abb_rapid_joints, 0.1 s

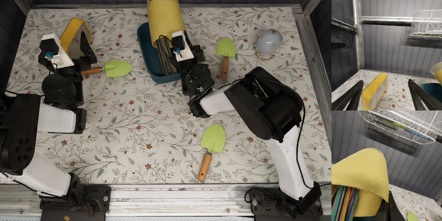R joints 40 136 67 82 33 -29, 490 -10 143, 98 11 18, 4 -94 35, 4. L joints -1 100 24 87 -12 -2, 419 332 202, 97 19 18, 17 -98 8, 93. Camera 0 37 726, 37 1 -93, 2 -100 -1
T_ROB_R: MoveAbsJ [39.9,136.5,67.4,82.5,32.6,-28.6], vmax, fine, tool0;
T_ROB_R: g_MoveTo 3.7;
T_ROB_L: MoveAbsJ [-0.8,99.7,23.7,87.1,-11.9,-2.5], vmax, fine, tool0;
T_ROB_L: g_MoveTo 92.6;

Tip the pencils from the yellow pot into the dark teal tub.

T_ROB_R: MoveAbsJ [39.0,135.9,66.5,85.4,26.0,-19.5], vmax, fine, tool0;
T_ROB_R: g_MoveTo 0.0;
